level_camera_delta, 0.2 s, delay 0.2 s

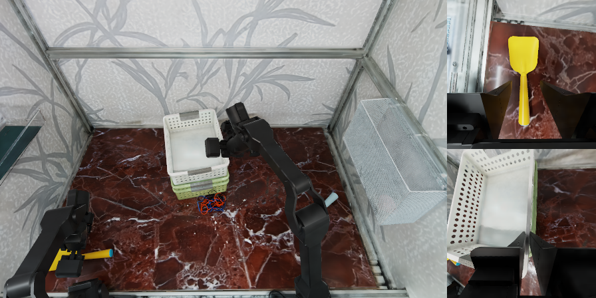R 7 699 561, -37 85 37, 92 29 25, 4. L -457 823 268, -37 93 -3, -10 -1 99, 50. Camera 887, 0 77 64, 100 0 0

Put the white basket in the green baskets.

R500518500500500500496 L500500500500500500499
